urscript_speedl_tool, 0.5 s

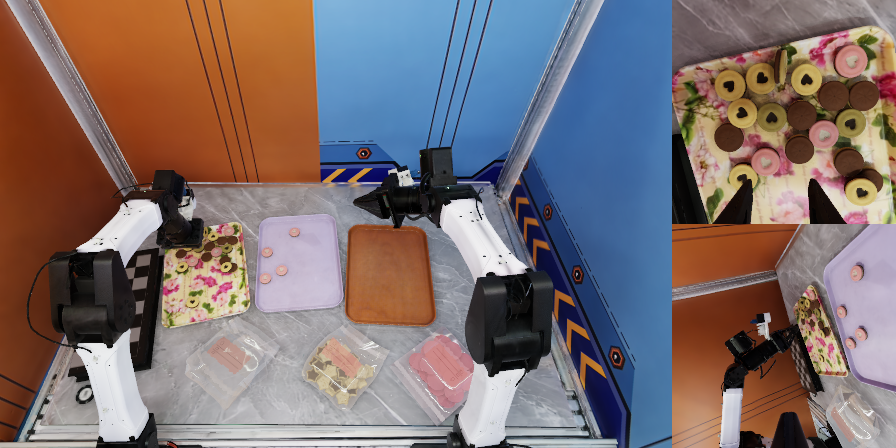R 50 622 586, -87 38 32, 32 92 -23, 0. L -375 798 609, -1 95 32, 100 0 2, 36. Camera 881, 0 77 64, 100 1 0

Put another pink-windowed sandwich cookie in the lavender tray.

speedl(in_tool([0.000, 0.000, 0.000, 0.00, 0.00, 0.00]), a=5) # right
rq_move(255) # right
speedl(in_tool([-0.033, -0.023, 0.045, -0.28, -0.15, 1.04]), a=5) # left
rq_move(154) # left
